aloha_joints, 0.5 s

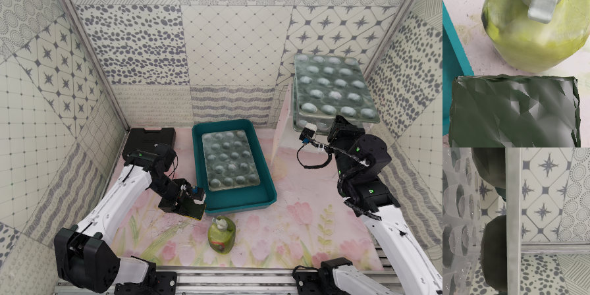R joints 12 57 62 -1 20 -92, 355 -293 439, 99 -15 5, -4 2 100, 4. L joints -16 79 72 -82 30 90, 194 163 197, -13 -50 -85, -96 27 -1, 51. Camera -119 55 884, 64 0 -77, 0 -100 0
[-0.278, 1.382, 1.261, -1.426, 0.523, 1.563, 0.55, 0.205, 0.997, 1.084, -0.021, 0.340, -1.606, 0.04]

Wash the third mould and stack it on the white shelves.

[-0.262, 1.409, 1.226, -1.442, 0.576, 1.661, 0.50, 0.189, 1.001, 0.983, 0.048, 0.390, -1.594, 0.00]
